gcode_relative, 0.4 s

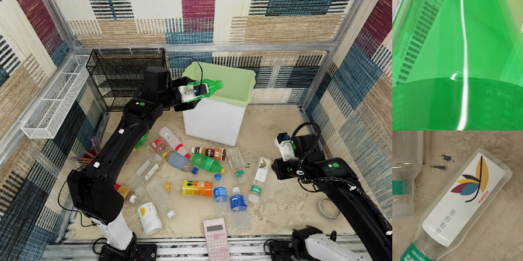R 247 -243 195, 52 14 -84, 19 -98 -5, 29. L 451 52 384, 64 -69 -33, -63 -22 -75, 62. Camera -119 49 868, 63 0 -78, -2 -100 -2

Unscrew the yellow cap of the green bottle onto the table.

T1 G91 G1 X7.3 Y-44.1 Z-29.1 A-1.7 B9.6 C-11.9 S22.0
T2 G91 G1 X47.9 Y-15.3 Z21.0 A-8.8 B-3.8 C5.1 S54.5
